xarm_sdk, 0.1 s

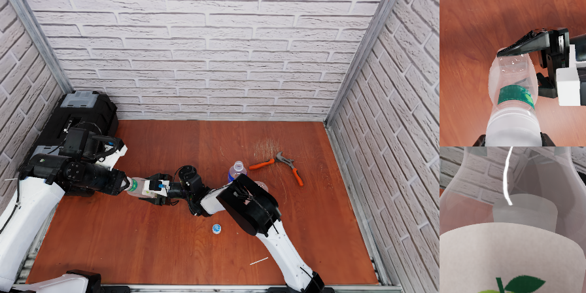R 321 202 98, 7 99 -8, 93 -3 37, 60. L 268 232 232, 38 -25 -89, -32 -94 13, 40. Camera -113 -48 891, 62 -1 -78, 0 -100 2
right.set_servo_cartesian([321.4, 201.7, 98.1, 102.7, -67.5, 164.4])
right.set_gripper_position(548)
left.set_servo_cartesian([268.2, 232.5, 232.2, 171.9, -25.8, -15.2])
left.set_gripper_position(363)

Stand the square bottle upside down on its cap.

right.set_servo_cartesian([321.3, 201.7, 98.9, 101.6, -67.6, 165.4])
right.set_gripper_position(484)
left.set_servo_cartesian([269.1, 232.3, 233.2, 172.0, -25.8, -15.1])
left.set_gripper_position(578)
